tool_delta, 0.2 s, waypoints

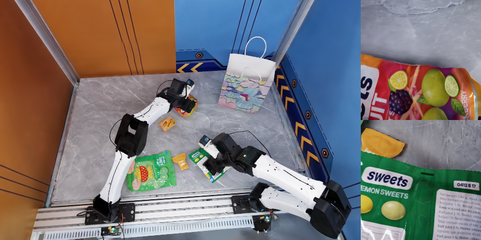R 127 861 316, -38 87 32, 64 0 76, 82. L 28 910 656, 40 76 51, 79 0 -62, 91. Camera 954, 0 86 51, 100 1 0

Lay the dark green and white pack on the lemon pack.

R502501500500501500498 L500500500500500500501
